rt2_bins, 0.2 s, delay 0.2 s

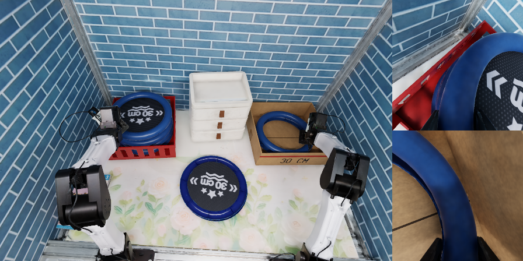R 564 -488 55, 51 -42 -76, -28 -91 31, 35. L 472 437 174, 68 35 -65, 67 -65 36, 36. Camera -76 72 885, 62 1 -79, 5 -100 3

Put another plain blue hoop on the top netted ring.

0 126 128 141 129 132 128 187 136 129 119 127 125 128 255
